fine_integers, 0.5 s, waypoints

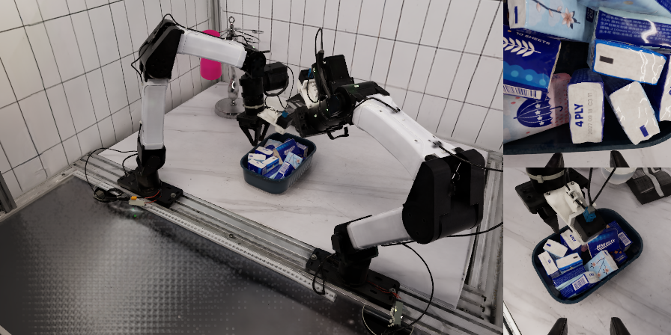R 176 -85 245, 49 58 -65, 77 -64 0, 29. L 254 92 105, -6 -15 -99, -100 5 5, 33. Camera -589 -391 718, 69 41 -59, 52 -86 1
17639,-8542,24455,-23305,-10926,-10699,2914,25426,9176,10540,20620,-21683,1025,3349

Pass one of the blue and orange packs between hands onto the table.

17640,-8541,24453,-23301,-10944,-10703,2962,25243,8591,7797,20691,-21509,1085,3326
